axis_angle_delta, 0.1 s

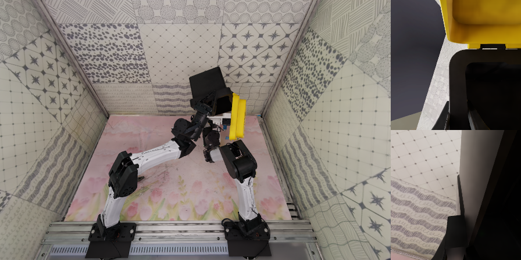R 530 -131 242, 93 7 36, -6 -93 35, 17. L 404 -149 467, 65 -48 59, 52 -28 -81, 19. Camera -120 -70 884, 63 -1 -77, -1 -100 0

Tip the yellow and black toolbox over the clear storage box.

right position: 0.2 0.0 -2.5; rotation: 0.45 0.45 0.78 7.7; gripper: 0.0
left position: 1.0 -2.0 -2.6; rotation: 0.40 0.08 0.91 6.6; gripper: 0.0
